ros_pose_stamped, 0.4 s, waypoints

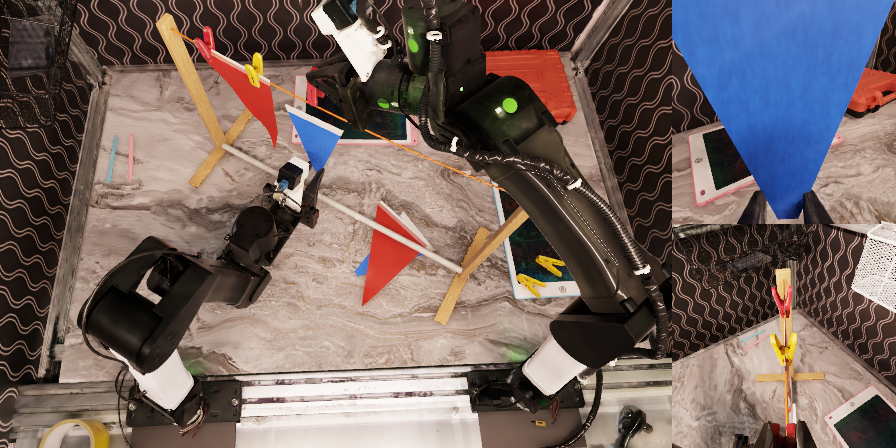R 384 39 401, 49 79 -37, 84 -55 -6, 14. L 385 60 139, 85 -53 -5, -53 -85 -2, 23. Camera -7 29 866, 37 -1 -93, -4 -100 -1
right_pose: {position: {x: 0.3840, y: 0.0394, z: 0.4011}, orientation: {x: -0.735, y: -0.380, z: -0.483, w: 0.288}}
right_gripper: {position: 0.0141}
left_pose: {position: {x: 0.3851, y: 0.0595, z: 0.1390}, orientation: {x: 0.694, y: -0.206, z: 0.665, w: 0.181}}
left_gripper: {position: 0.0234}

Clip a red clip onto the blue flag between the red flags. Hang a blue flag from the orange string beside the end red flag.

right_pose: {position: {x: 0.3940, y: 0.0535, z: 0.4047}, orientation: {x: -0.707, y: -0.385, z: -0.519, w: 0.288}}
right_gripper: {position: 0.0000}
left_pose: {position: {x: 0.3826, y: 0.0557, z: 0.1627}, orientation: {x: 0.667, y: -0.206, z: 0.689, w: 0.195}}
left_gripper: {position: 0.0084}
